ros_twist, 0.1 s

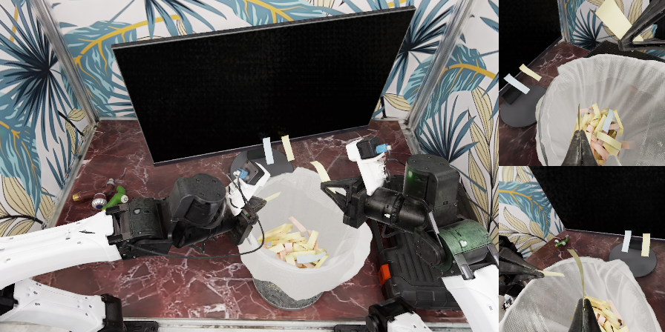R 189 -153 337, 58 75 -33, 69 -66 -29, 0. L 173 -28 302, 56 -72 -42, -80 -60 -3, 0. Camera -208 -12 867, 65 1 -76, 1 -100 0

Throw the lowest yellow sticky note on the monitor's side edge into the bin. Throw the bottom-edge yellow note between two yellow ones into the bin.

right_twist: {linear: {x: -0.035, y: 0.001, z: -0.006}, angular: {x: -0.09, y: 0.04, z: 0.04}}
right_gripper: {position: 0.000}
left_twist: {linear: {x: -0.014, y: -0.032, z: 0.001}, angular: {x: -0.01, y: -0.04, z: 0.09}}
left_gripper: {position: 0.000}
